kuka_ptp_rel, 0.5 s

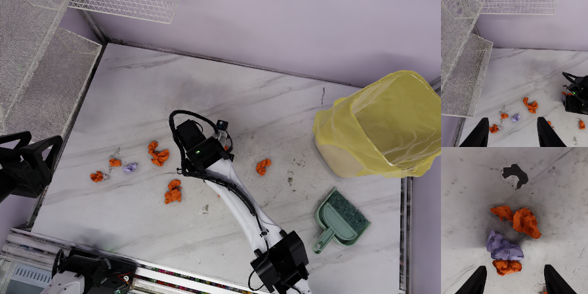R joints 46 147 136 -74 11 49, 377 51 42, 21 -7 -98, -7 -100 6, 61. L joints 3 63 93 -67 -2 0, 279 321 389, 80 5 -59, 6 -100 -1, 47. Camera 234 1 770, 25 6 -97, 22 -98 0

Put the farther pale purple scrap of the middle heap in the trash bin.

R: PTP_REL {A1 -0.12, A2 0.17, A3 -5.19, A4 5.80, A5 0.24, A6 -0.07}
R: GRIP(62.4)
L: GRIP(46.7)
